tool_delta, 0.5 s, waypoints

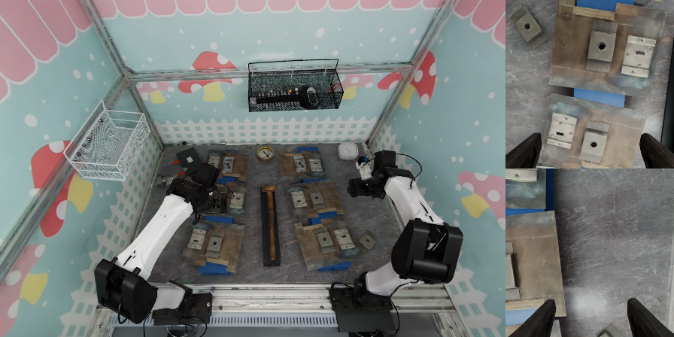R 404 767 469, -2 92 40, 100 0 5, 67. L -175 717 375, -3 95 33, 100 2 4, 93. Camera 906, -2 80 61, 100 2 0

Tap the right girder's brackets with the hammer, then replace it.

R500500500500500500499 L499500497498500500501
